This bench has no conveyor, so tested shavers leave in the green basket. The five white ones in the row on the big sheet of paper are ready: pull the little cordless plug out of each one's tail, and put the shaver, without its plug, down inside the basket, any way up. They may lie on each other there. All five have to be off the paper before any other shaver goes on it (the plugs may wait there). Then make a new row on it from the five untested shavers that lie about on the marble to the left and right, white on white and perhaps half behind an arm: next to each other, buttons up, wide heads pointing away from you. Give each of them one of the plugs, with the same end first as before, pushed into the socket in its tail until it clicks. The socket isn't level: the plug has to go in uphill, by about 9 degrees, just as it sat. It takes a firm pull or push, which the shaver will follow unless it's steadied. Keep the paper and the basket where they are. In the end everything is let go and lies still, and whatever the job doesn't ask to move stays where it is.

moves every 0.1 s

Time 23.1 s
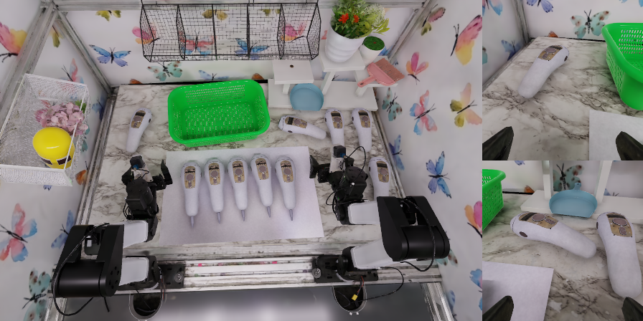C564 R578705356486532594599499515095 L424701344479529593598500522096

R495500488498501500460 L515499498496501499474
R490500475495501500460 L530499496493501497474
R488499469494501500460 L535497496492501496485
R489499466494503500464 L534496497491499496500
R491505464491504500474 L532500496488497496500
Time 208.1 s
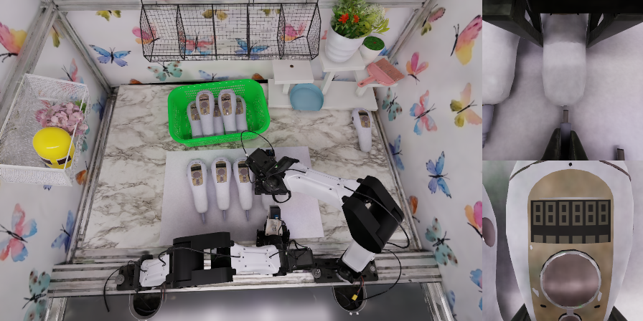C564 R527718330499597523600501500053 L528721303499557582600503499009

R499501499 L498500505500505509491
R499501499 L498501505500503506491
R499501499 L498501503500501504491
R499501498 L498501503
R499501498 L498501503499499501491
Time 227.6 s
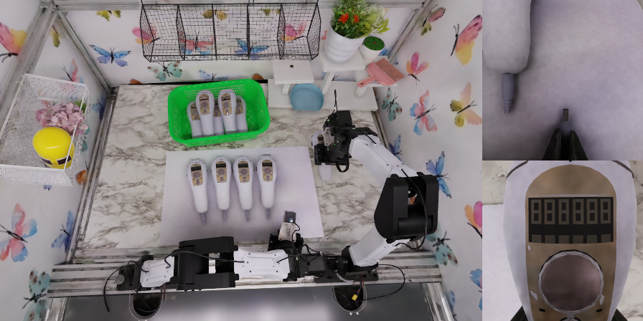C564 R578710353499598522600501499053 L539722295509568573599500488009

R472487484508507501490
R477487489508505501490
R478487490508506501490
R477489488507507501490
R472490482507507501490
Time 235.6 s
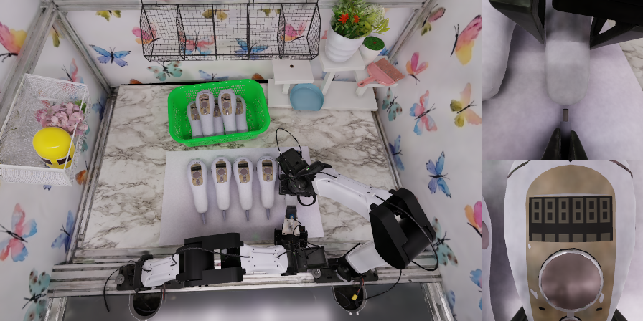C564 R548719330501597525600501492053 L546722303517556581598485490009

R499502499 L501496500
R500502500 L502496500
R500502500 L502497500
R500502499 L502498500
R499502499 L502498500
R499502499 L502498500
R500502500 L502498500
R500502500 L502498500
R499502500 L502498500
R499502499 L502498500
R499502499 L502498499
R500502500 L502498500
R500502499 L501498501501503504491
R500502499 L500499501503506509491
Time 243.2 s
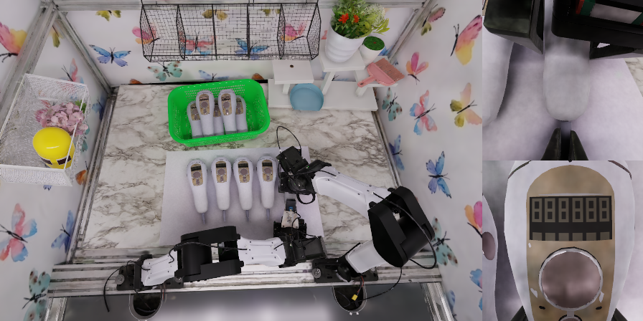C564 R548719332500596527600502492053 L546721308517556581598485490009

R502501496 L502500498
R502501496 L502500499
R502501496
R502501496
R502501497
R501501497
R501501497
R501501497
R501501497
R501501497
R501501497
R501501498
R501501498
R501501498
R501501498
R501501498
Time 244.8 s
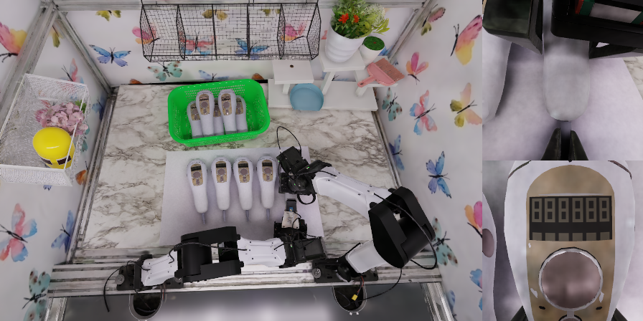C564 R548719332500596526600502493053 L546721308517556581598485489009

R501498500500501500518 L500499497500500500521
R501494502500501500518 L499499494500500500521
R501486503500501500516 L498494490500500500517
R498472522509502501500 L493493486
R494454536516502502500 L490484481
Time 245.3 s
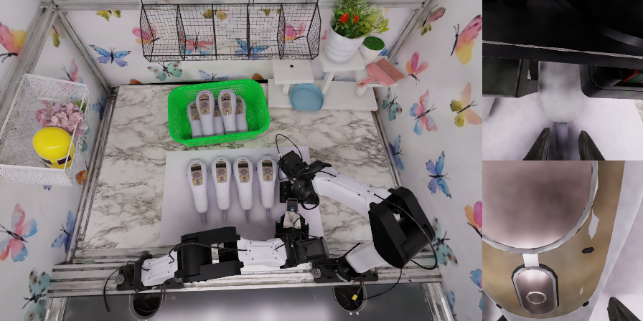C564 R551721321503600508600498494069 L548719308519556581598482489029

R492439543519502503500 L489474476
R492445545521502503500 L489475480
R493442544521502503500 L488467482501498503500
R496439539519502502500 L484464483502497504500
R496447540520502502500 L483473487502497505500
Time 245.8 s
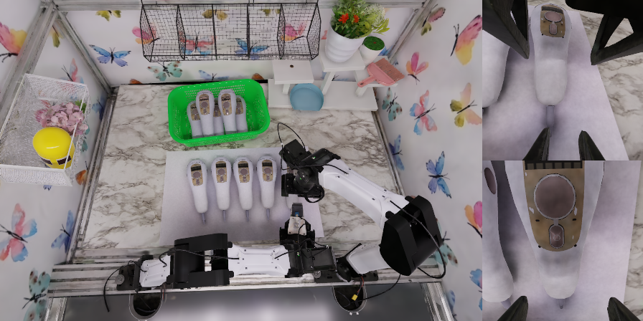C564 R550705322502600508600498494069 L550708300521556580597479489029

R495458541521502502500 L482482491502498505500
R497473538520502502500 L482493496502498506500
R496479540519502501500 L483500499502498507500
R493479544521502502500 L484500498502498506500
R493479545522502503500 L486499499502498505500
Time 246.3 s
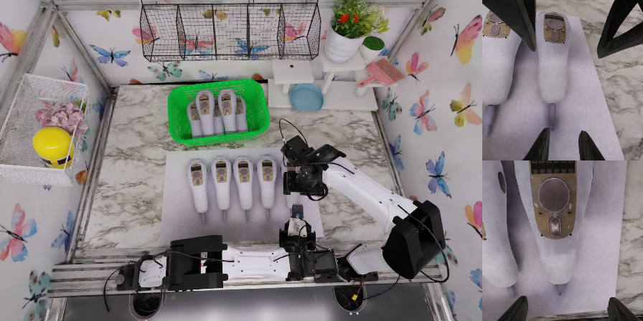C564 R550700321503600508600498494069 L548706299520556580598481489029

R493481543521502503500 L488499498502499504500
R494486537518502502500 L491499498501499503500
R495489530515501502500 L493500498
R495492524512501502500 L495502499
R496495517509501503500 L497503500
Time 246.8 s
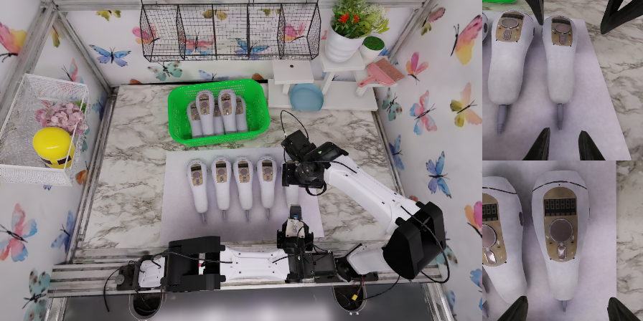C564 R549697329502598521600499492069 L546705298517556581598484490029

R496497511506500502500 L499503500
R496498506503500502500
R498501502
R499502500
R499502498
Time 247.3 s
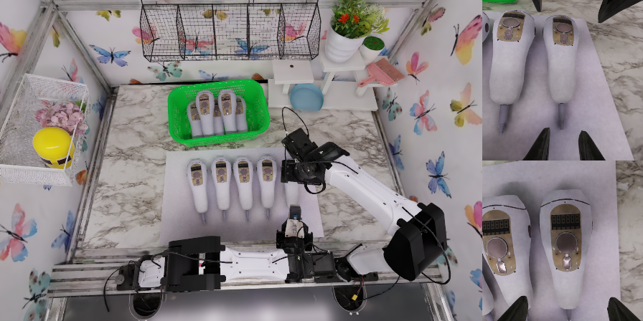C564 R548696332500597526600502492069 L545705298517556581598484491029

R499502498
R500502497
R500502498
R500502498
R500502498
R500502498
R500502498
R500502498
R500502498
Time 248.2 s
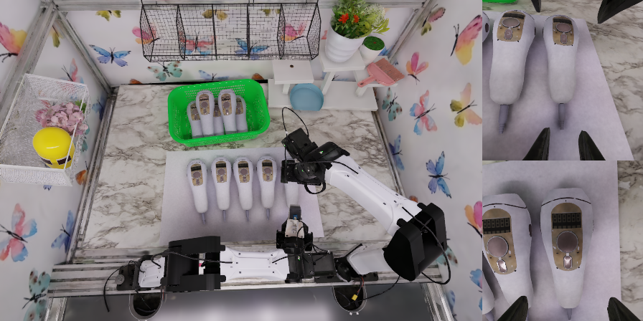C564 R548696331500597525600502492069 L545705298517556581598484490029

R500501499
hold
hold
hold
hold
hold
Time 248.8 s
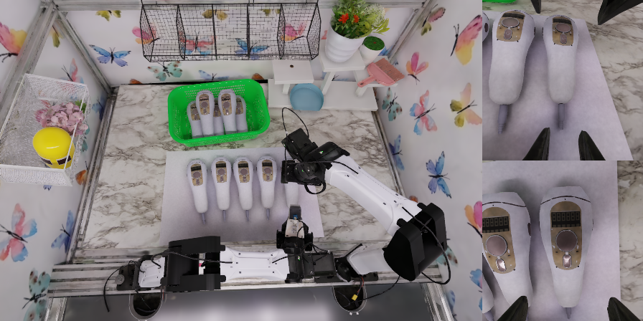C564 R548696331500597524600502492069 L545705298517556581598484490029

hold
hold
hold
hold
hold
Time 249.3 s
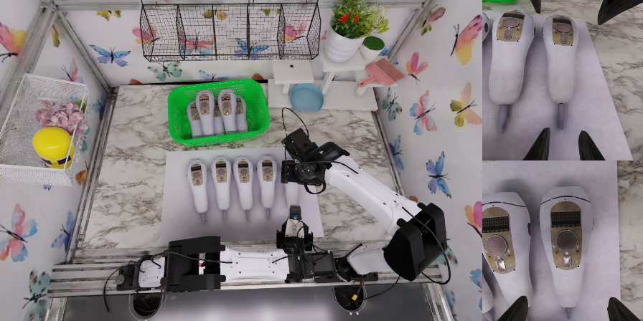C564 R548696331500597524600502492069 L545705298517556581598484490029

done
